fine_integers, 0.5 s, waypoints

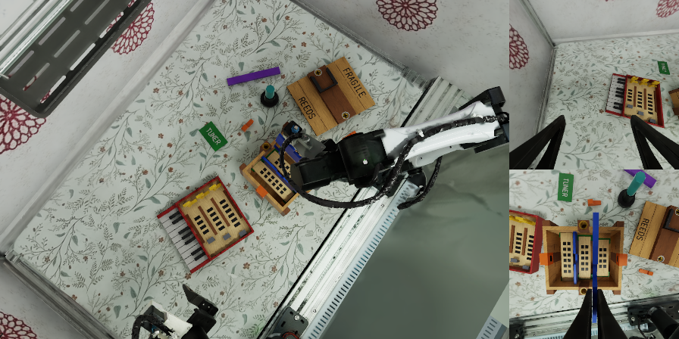R 215 -107 182, 33 -6 -94, -17 -99 0, 6. L 270 330 226, 76 -7 -65, -10 -100 0, 88. Camera 219 106 985, 11 -15 -98, -81 -59 0
21539,-10662,18217,30534,-2550,5322,553,27009,32999,22554,28139,-1409,13022,8833

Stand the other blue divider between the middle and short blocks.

21566,-10560,17293,30533,-2542,5189,0,26985,32994,22698,28105,-1477,13141,8936
